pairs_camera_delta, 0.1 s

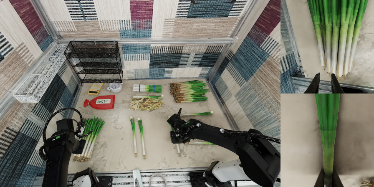R 226 289 771, 1 53 85, 100 -5 2, 13. L -342 286 660, -25 46 85, 96 24 15, 21. Camera 798, -1 -63 -78

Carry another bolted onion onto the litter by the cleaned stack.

R: position x=-6 y=-42 z=-38 rotation rx=+0.1 ry=-0.9 rz=-3.5 grip=-3 | L: position x=+0 y=+0 z=+0 rotation rx=-0.1 ry=+0.0 rz=+0.0 grip=+1
